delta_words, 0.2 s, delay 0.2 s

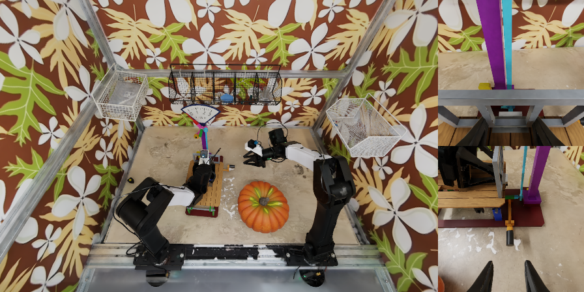R 136 754 517, -84 54 8, 11 1 99, 34. L -62 757 508, 8 33 94, 100 0 -8, 48. Camera 881, 0 78 63, 100 0 0

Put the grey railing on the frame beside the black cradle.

R tipaway 0 open 1 L right 0 tipaway 0 open 14
